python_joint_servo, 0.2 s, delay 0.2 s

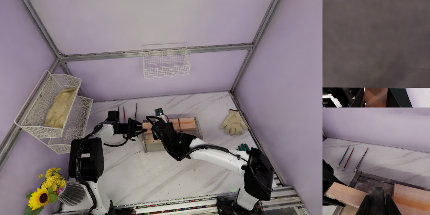R joints 53 102 80 -10 34 18, 374 48 233, 87 23 -44, 26 -96 2, 22. L joints -3 115 75 -26 88 -115, 381 122 179, -4 -100 -3, 100 -4 -2, 21. Camera -50 55 882, 63 -4 -78, -8 -100 -2
right.servo_j([0.919, 1.775, 1.388, -0.170, 0.597, 0.321])
right.gripper.move(0.022)
left.servo_j([-0.044, 2.010, 1.301, -0.449, 1.538, -2.009])
left.gripper.move(0.021)

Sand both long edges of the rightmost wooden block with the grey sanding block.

right.servo_j([0.953, 1.852, 1.450, -0.164, 0.625, 0.342])
right.gripper.move(0.000)
left.servo_j([-0.047, 2.016, 1.307, -0.440, 1.518, -2.001])
left.gripper.move(0.000)
